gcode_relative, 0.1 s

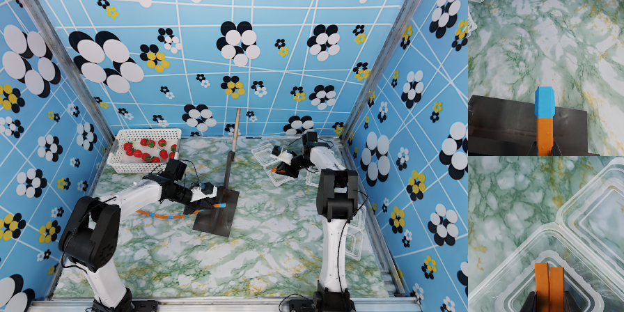R 524 -232 38, 22 60 -77, 93 -36 0, 21. L 315 44 114, -6 -81 -58, -100 8 -1, 11. Camera -91 -39 909, 62 0 -78, 0 -100 -1

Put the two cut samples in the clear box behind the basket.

T1 G91 G1 X0.0 Y0.0 Z0.0 A0.0 B-0.2 C0.3 S39.3
T2 G91 G1 X-0.5 Y-10.5 Z-5.9 A0.6 B-0.1 C-0.2 S5.7
